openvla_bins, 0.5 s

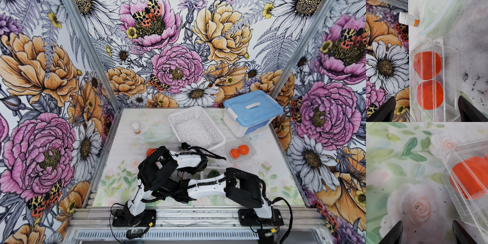R -146 331 819, -64 13 76, 40 -79 47, 61. L -88 203 862, -74 -10 66, 50 57 65, 81. Camera 891, 0 -64 -77

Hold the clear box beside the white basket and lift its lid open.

127 127 127 128 127 128 164 128 128 127 128 129 128 217
